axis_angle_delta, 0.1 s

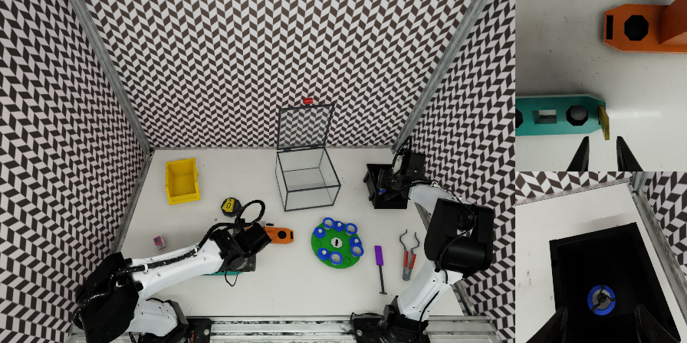R 476 -419 109, 68 -16 -72, -23 -97 0, 59. L 185 123 82, 32 -2 -95, -3 -100 1, 25. Camera -117 62 886, 63 1 -77, 0 -100 -1

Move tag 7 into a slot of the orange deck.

right position: 0.0 0.0 0.0; rotation: -0.48 -0.86 -0.19 0.1; gripper: 6.0
left position: 0.7 0.3 0.0; rotation: 0.33 -0.81 0.48 3.1; gripper: 2.4
